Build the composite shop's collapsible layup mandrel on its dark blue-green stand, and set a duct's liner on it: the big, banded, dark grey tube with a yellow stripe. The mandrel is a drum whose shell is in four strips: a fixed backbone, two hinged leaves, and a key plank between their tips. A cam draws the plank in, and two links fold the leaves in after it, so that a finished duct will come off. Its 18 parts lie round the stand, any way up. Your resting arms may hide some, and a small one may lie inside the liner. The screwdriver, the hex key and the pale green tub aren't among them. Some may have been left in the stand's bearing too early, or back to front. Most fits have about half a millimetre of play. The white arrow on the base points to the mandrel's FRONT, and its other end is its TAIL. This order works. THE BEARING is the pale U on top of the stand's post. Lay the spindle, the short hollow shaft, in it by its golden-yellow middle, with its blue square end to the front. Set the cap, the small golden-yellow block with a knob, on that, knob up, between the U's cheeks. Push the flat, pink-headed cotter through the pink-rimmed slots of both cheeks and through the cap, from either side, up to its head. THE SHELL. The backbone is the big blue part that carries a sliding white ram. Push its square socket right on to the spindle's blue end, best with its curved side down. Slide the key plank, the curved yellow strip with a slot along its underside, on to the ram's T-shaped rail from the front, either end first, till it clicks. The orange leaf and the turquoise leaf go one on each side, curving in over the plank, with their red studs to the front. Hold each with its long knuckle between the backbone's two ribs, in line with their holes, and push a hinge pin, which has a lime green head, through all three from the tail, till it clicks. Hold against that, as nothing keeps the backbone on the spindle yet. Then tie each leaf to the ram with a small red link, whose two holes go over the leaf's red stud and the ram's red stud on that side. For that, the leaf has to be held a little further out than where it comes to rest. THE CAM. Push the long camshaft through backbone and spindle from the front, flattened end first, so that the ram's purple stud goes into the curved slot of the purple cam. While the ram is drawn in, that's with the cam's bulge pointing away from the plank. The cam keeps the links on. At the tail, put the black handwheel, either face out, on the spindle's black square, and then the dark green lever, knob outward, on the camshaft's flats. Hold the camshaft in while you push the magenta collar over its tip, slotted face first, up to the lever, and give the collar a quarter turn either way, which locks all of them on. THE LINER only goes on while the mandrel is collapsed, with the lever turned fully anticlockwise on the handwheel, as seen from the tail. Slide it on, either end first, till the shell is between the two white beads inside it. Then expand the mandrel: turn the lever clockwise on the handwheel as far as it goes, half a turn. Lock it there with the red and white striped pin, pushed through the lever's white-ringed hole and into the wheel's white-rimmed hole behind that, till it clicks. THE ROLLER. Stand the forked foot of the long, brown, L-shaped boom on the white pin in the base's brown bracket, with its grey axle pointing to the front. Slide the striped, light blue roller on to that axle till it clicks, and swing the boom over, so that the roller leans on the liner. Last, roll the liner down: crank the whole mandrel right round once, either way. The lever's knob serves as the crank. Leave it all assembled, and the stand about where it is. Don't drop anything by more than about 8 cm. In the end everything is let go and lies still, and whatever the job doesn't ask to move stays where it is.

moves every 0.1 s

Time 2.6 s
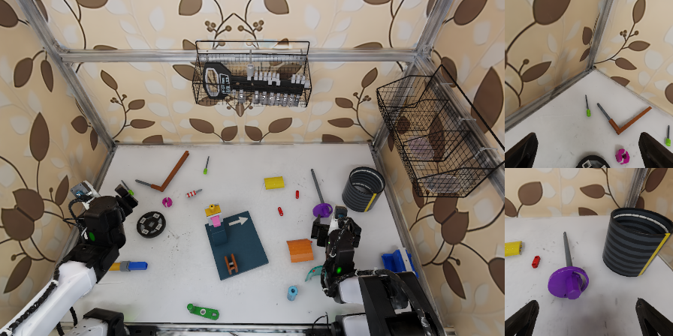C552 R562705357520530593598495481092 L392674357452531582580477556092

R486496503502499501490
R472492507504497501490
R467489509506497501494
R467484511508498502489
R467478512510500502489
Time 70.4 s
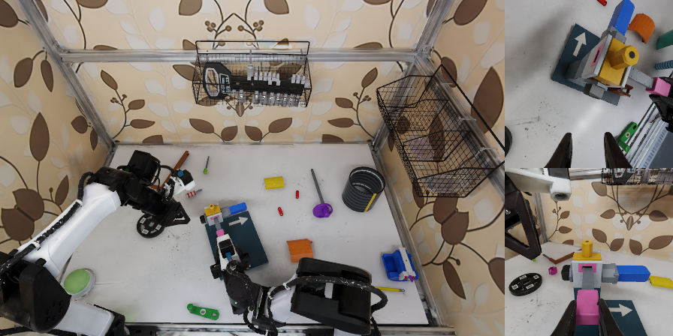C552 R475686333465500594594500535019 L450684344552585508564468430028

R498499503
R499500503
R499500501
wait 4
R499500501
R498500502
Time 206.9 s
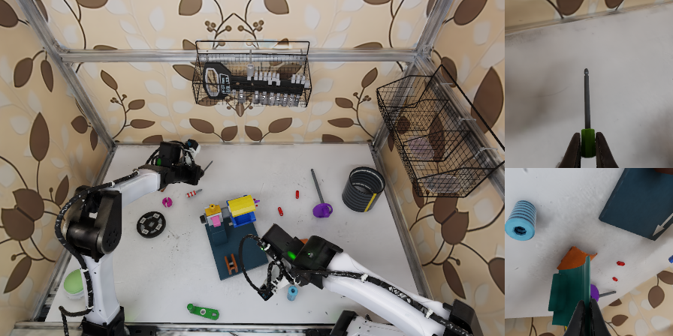C552 R522693321497590544431466564005 L449710404541573555589482457012

R456468513502491530496 L509485438489530488490
R466476511503493522496 L508487451492523491490
R466473512504493523496 L508484452493522490490
R465469514504493524496 L507483448493523489490
R470471514504494521496 L505486454494519490490
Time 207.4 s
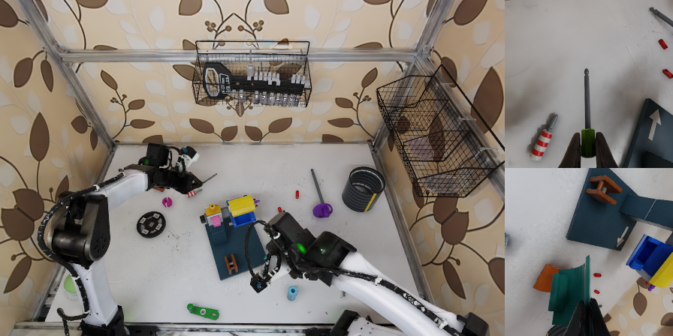C552 R513685323473586543438450561005 L450706390560572535573469439012

R467465517506493524496 L503483451494520489490
R465461518507492526496 L505481447494521488490
R470466517507494522496 L505484453494518489490
R468460520508493524496 L505482450494518488490
R466455523509492526496 L506481447494519486490
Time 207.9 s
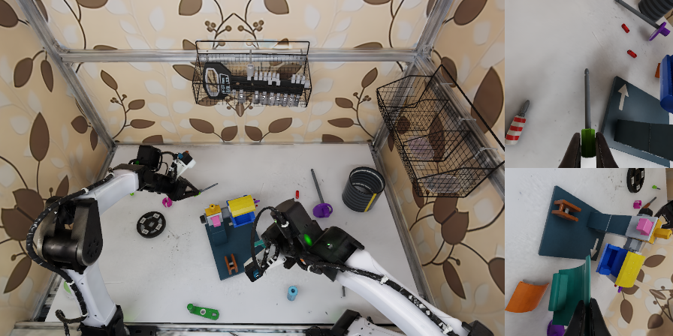C552 R506677327453577543449436557005 L450702378572567520557460429012

R471460522508493523496 L505483452495516487490
R469457526510492524496 L505482451495516487490
R468456529510490525496 L506481450495516486490
R472460528510491522496 L506482454495514487490
R472458533511490523496 L508483458495512488490
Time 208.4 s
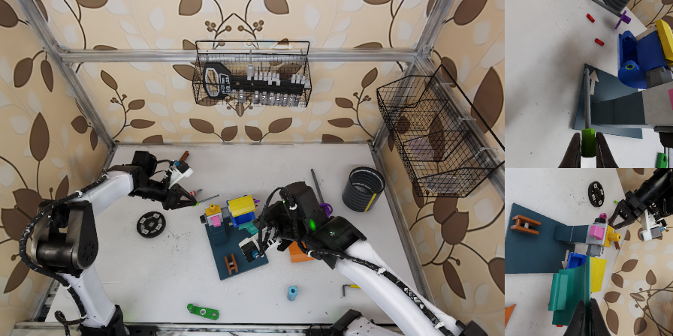C552 R499668334435563543462424553005 L451698366580559505540452422012

R472457536513489524496 L509483462495511488490
R475459536512490523496 L509484467496509489490
R477465540513489522496 L511486472496508491490
R478468542513487522496 L513488478496506492490
R480471542513488521496 L513489482496504493490
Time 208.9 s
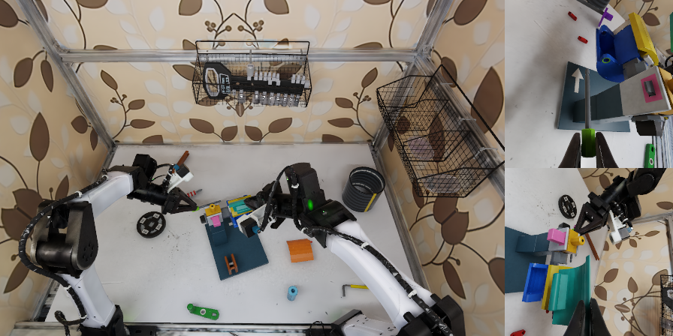C552 R493663348421546539475416548005 L453697361583555498532449420012

R482482541511488519496 L511489483496503494490
R484489538510488517496 L508490485496502494490
R486494539509489516496 L505490486496502494490
R489501534508490513496 L505490487496501494490
R490502527508490511496 L505490487496501495490
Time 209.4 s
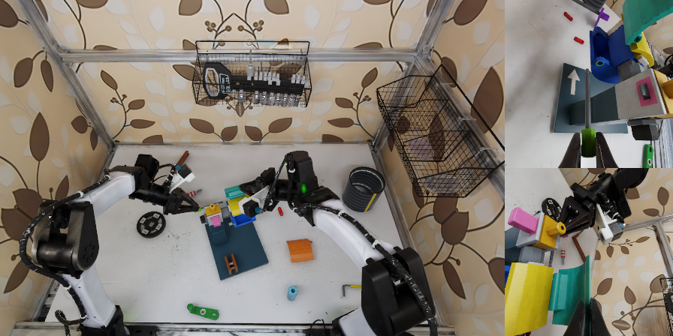C552 R489669362412535532482413546005 L454696361584554497530449420012

R492502521507491509496 L505491487496501495490
R494499517507492507496 L504492488497501496490
R496497513508494506496 L503493490497501497490
R497497510508495504496 L502496494
R497499508508495503496 L501499497
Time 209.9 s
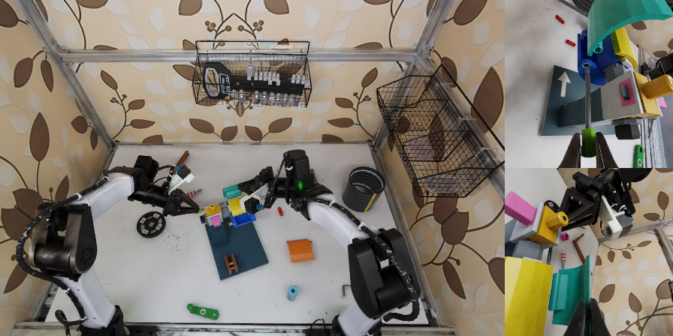C552 R488673366409532527483413546005 L455694358586550495527445421012

R498501508507496502496
R499502508506496502496
R500498508507497502496
R500498506507497502496
R500500504507496501496
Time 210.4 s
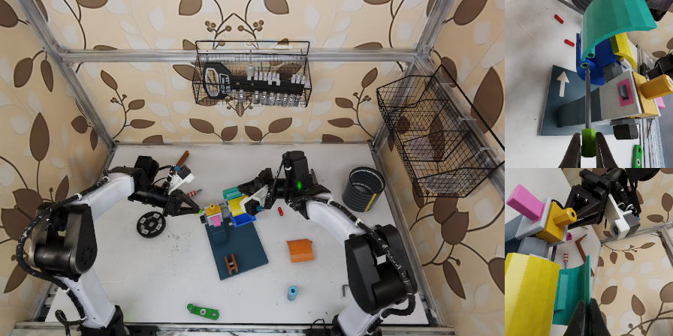C552 R488676366409533525481413545005 L455694357586550494527445421012

R500500504506497501496
R500500504505497501496
R500499504504497501496
R500499504504498502496
R499498505504498502496
